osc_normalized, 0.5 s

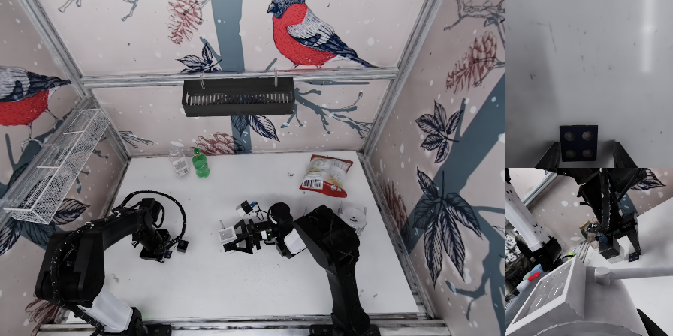R 257 34 125, -26 97 0, 78 20 -59, 78. L 254 284 17, -4 -9 -99, -99 11 3, 44. Camera -97 -62 895, 65 2 -76, 0 -100 -3

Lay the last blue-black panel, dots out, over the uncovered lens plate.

[0.000, 0.000, 0.000, 0.000, 0.000, 0.000, -0.38, -0.004, -0.002, -0.006, 0.000, 0.000, 0.000, 0.05]
